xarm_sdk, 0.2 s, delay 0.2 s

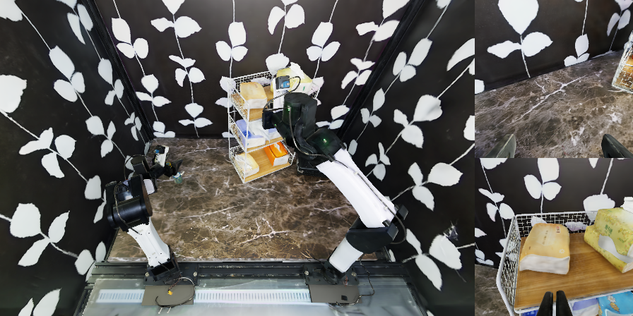R 403 -48 501, 96 21 -15, 22 -98 2, 5. L 472 363 136, 85 -46 -24, -47 -88 1, 74. Camera -128 66 870, 64 -1 -77, 0 -100 1
right.set_servo_cartesian([403.4, -47.5, 500.9, 174.0, -81.2, 18.6])
right.set_gripper_position(47)
left.set_servo_cartesian([471.9, 363.2, 136.3, 177.8, -76.0, -26.1])
left.set_gripper_position(661)

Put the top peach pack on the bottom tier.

right.set_servo_cartesian([403.3, -47.6, 501.4, 174.2, -81.2, 18.4])
right.set_gripper_position(38)
left.set_servo_cartesian([486.7, 418.3, 125.0, 177.1, -73.4, -23.9])
left.set_gripper_position(671)
